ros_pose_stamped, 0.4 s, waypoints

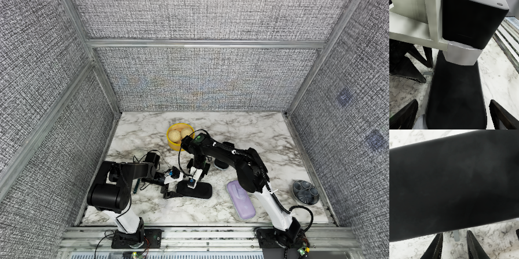R 264 50 26, -27 8 -96, 35 94 -2, 30. L 214 125 45, -9 -88 -46, -99 11 -1, 91. Camera -121 68 877, 64 -1 -77, 0 -100 0
right_pose: {position: {x: 0.2636, y: 0.0495, z: 0.0256}, orientation: {x: -0.177, y: -0.974, z: -0.015, w: 0.142}}
right_gripper: {position: 0.0300}
left_pose: {position: {x: 0.2141, y: 0.1250, z: 0.0454}, orientation: {x: 0.571, y: -0.637, z: 0.349, w: 0.383}}
left_gripper: {position: 0.0914}

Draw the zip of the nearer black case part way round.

right_pose: {position: {x: 0.2650, y: 0.0500, z: 0.0252}, orientation: {x: -0.174, y: -0.975, z: -0.020, w: 0.134}}
right_gripper: {position: 0.0292}
left_pose: {position: {x: 0.2112, y: 0.1232, z: 0.0394}, orientation: {x: 0.568, y: -0.637, z: 0.343, w: 0.391}}
left_gripper: {position: 0.0924}
